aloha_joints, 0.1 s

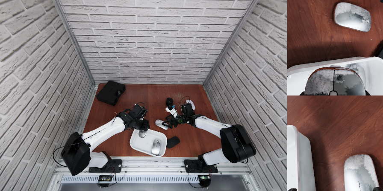R joints 17 85 40 -10 -46 -13, 278 -95 103, 17 80 -57, 75 -49 -46, 79. L joints -42 77 55 -39 11 -30, 220 60 137, 21 -46 -86, -30 -87 39, 56. Camera -111 83 882, 63 -2 -78, 0 -100 2
[-0.740, 1.344, 0.962, -0.683, 0.196, -0.528, 0.60, 0.304, 1.489, 0.705, -0.169, -0.806, -0.221, 0.86]

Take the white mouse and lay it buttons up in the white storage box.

[-0.873, 1.359, 1.002, -0.839, -0.066, -0.581, 0.43, 0.352, 1.458, 0.638, -0.095, -0.628, -0.366, 0.86]
